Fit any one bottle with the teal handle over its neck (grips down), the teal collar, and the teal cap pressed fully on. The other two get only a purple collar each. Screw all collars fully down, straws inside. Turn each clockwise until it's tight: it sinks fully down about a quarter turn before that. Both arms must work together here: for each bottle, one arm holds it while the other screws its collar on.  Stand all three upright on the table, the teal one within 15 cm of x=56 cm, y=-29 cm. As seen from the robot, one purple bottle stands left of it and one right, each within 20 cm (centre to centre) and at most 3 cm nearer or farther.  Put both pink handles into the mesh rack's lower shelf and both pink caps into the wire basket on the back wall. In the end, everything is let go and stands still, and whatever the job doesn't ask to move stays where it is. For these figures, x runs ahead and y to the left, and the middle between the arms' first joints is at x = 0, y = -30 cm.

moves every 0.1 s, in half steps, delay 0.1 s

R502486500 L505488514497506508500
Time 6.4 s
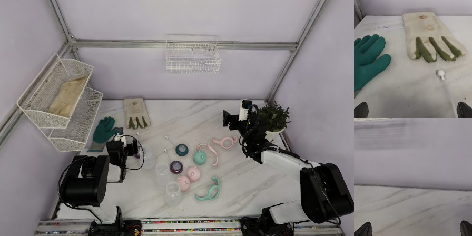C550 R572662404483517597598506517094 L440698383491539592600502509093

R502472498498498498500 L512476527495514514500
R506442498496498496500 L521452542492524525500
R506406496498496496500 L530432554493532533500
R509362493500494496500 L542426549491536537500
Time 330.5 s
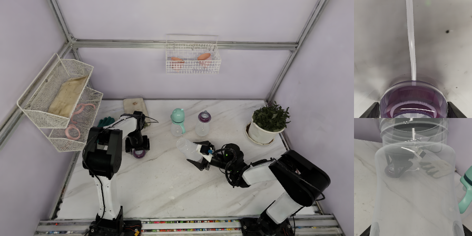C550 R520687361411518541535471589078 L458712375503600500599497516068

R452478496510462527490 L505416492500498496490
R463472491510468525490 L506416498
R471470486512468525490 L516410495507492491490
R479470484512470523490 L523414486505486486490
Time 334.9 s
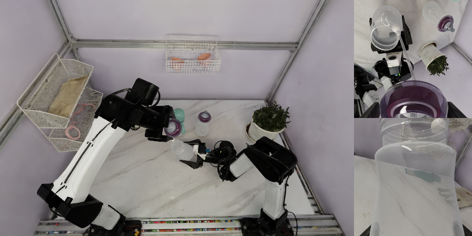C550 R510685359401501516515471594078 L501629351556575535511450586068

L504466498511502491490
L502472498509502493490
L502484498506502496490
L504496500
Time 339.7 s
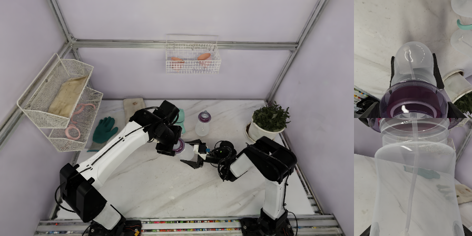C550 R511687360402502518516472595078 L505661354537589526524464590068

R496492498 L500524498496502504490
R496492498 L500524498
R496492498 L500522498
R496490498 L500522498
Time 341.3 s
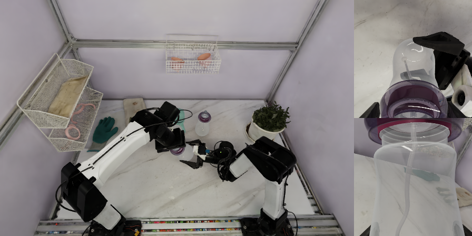C550 R511686359401501517516469594078 L506662353540589521592460496068

R502496502 L496512504553630536490
R502496502 L498512502553630536490
R499502488492492501490 L500500500500500500490
R494510474486484499490 L500500500500500500490
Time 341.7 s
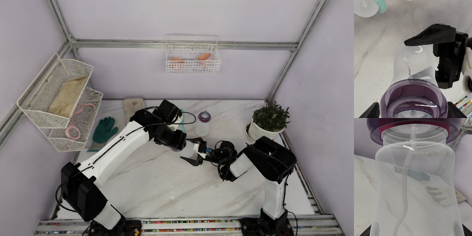C550 R512685363403499524523465591078 L506661357542587525586471458068

R492510473488482497490
R495506484498490498490 L500500504504506502490
R495504490502494498490 L500498504506510502490
R497502492 L502498506508512503490
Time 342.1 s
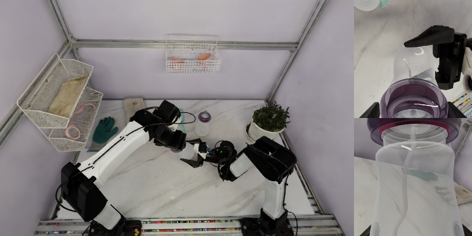C550 R511685361402500519518472594078 L506662355541588523588468464067

R498502494 L503498508508512503490
R498502494 L503498508510512503490
R498502494 L500500502510510501521
R498502494 L498502498510506501521
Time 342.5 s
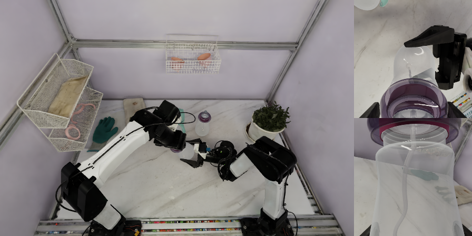C550 R511686361402500518517473595078 L506662355541588523588469464068

R498502496 L498502496510504499519
R506502522504512498490 L493494493504494498500
R511506537504520498490 L491486493502492496500
R511506537502522498490 L491484493502490496500
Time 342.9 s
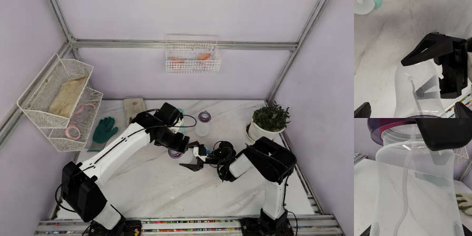C550 R509685355400500507506472596078 L507664356542588523585471456088

R509506533502520500490 L489486493500490496500
R509506531500518500490 L489486493500488496500
R508504523500514500490 L489488491498488496500
R505504516500510500490 L489490493498488498500
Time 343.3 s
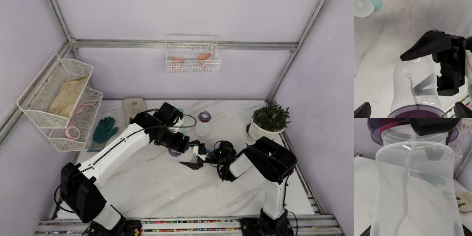C550 R510685357401500512512470595078 L507663355543587524585471456088

R503504508 L494496494498490498500
R500504502 L494504496496494500500
R500504498 L496506496
R500504496 L498502498
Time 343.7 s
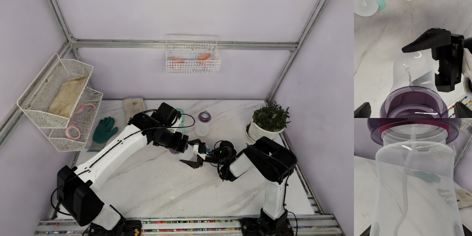C550 R510685359401500516515470594078 L506662355543587526586470459088

R500504496
R500506496
R500506496
R500506496
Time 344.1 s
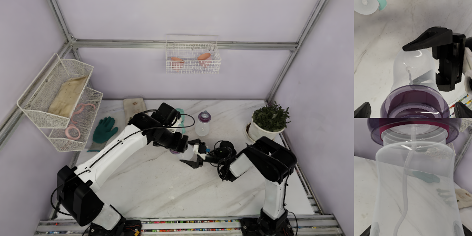C550 R510685359401500516516470594078 L506662355542587526587470460088

R500502496
R500502496
R500502496
hold
L504500502510498495500
L504502502521494490500
L506504504535490485500
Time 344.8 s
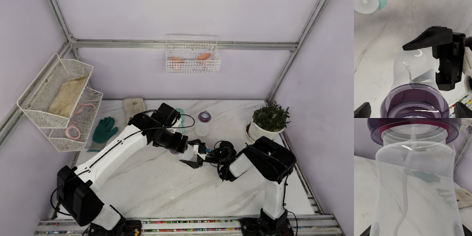C550 R510685359401500516516470594078 L505663354542587526587470460088

L509494507546486478500
L516482519550484474500
L516476529548484474500
L519472533536486479500
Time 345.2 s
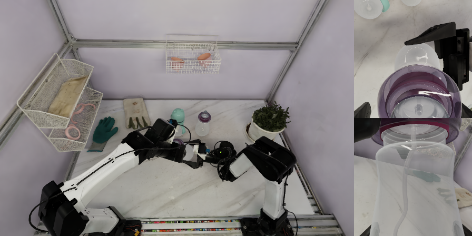C550 R510685359401500516516470594078 L504667351545579541587472458088

L517474531525490484500
L512476525517494487460
L509482517511496491460
L505488510507496493460
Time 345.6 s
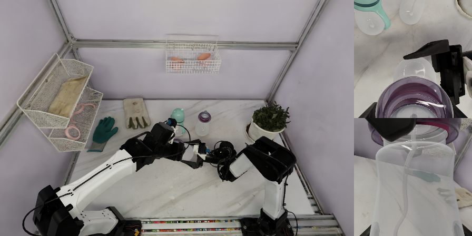C550 R510686359401500516516470594078 L506665353548572550586471459068

L505488510507496493460
L505490510507496493460
L505488510506496494460
L503488512506496496490
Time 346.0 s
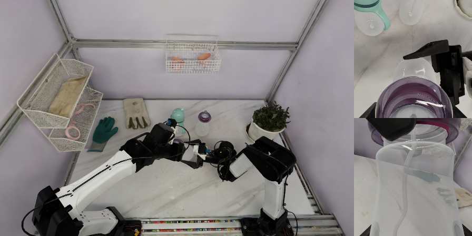C550 R511686359401500517516470594078 L506665353548571551586471458068

L503488510506496496490
L505488510506498496490
L505488510504498496490
L503488508
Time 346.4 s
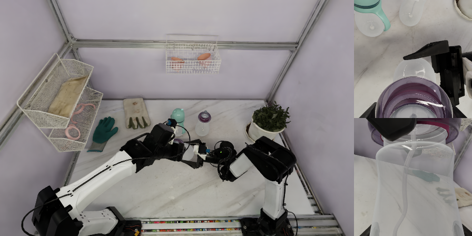C550 R511686360401500517516469594078 L506665353548570552586471459068

L504490506
L504490506
L504490506
L504490504
